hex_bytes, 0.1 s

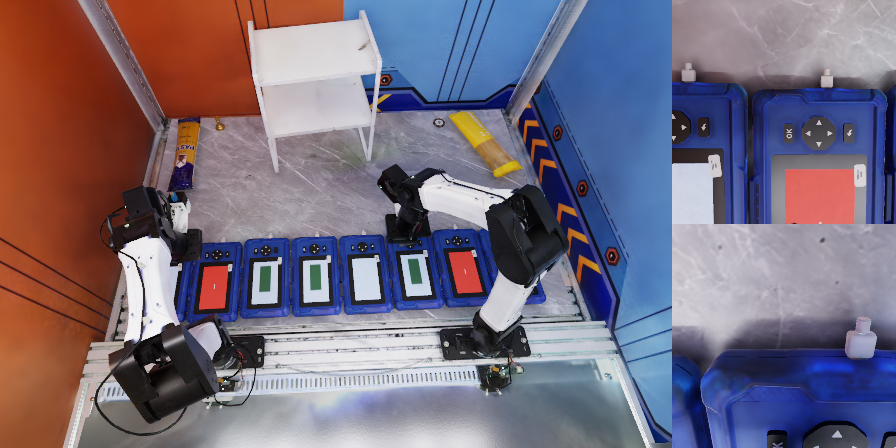R 172 866 442, -1 100 0, 100 1 5, 0. L -334 776 379, -2 93 36, 100 0 6, 0. Camera 912, 0 87 50, 100 0 0

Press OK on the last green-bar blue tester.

8057FD7FB800800800FFF800800800800800800FFF
